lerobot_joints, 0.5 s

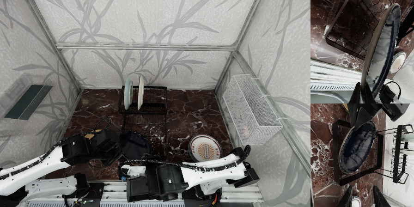R joints 101 78 80 -76 48 -5, 76 -25 266, 70 32 -64, 68 0 74, 32. L joints -61 58 60 -62 -4 -99, 127 97 199, 30 -39 -87, 54 -68 50, 6. Camera -128 -59 883, 64 0 -77, 1 -100 1
{"right_j1.pos": 100.5, "right_j2.pos": 78.5, "right_j3.pos": 80.4, "right_j4.pos": -75.7, "right_j5.pos": 48.3, "right_j6.pos": -5.3, "right_grip.pos": 33, "left_j1.pos": -61.3, "left_j2.pos": 58.3, "left_j3.pos": 59.9, "left_j4.pos": -62.1, "left_j5.pos": -4.1, "left_j6.pos": -99.0, "left_grip.pos": 7}

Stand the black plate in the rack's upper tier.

{"right_j1.pos": 100.5, "right_j2.pos": 78.0, "right_j3.pos": 80.2, "right_j4.pos": -75.8, "right_j5.pos": 47.9, "right_j6.pos": -5.3, "right_grip.pos": 33, "left_j1.pos": -61.4, "left_j2.pos": 56.8, "left_j3.pos": 62.8, "left_j4.pos": -58.5, "left_j5.pos": -5.1, "left_j6.pos": -99.5, "left_grip.pos": 0}
